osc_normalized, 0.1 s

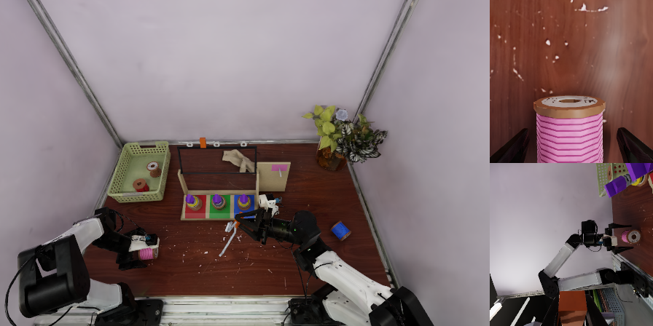R 201 -48 253, 25 97 1, -14 5 -99, 19. L 185 302 28, 4 -42 -90, -100 -10 1, 85. Camera -112 -68 900, 63 0 -77, -1 -100 -1

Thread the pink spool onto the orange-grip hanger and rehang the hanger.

[-0.002, 0.002, -0.002, 0.000, 0.000, 0.000, 1.00, 0.004, -0.004, -0.001, 0.000, 0.000, 0.000, 0.05]
